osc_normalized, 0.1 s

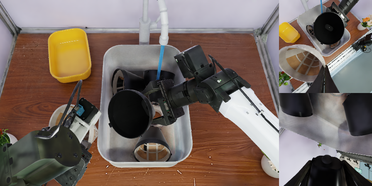R 263 -16 248, -4 76 -65, -88 -34 -34, 74. L 125 119 369, 45 -35 -82, -60 -80 2, 3. Camera 5 9 853, 45 -1 -89, 0 -100 1

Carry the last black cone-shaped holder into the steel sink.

[-0.004, 0.026, -0.090, 0.019, 0.070, 0.010, 0.28, 0.018, -0.064, 0.001, 0.000, 0.000, 0.000, 1.00]
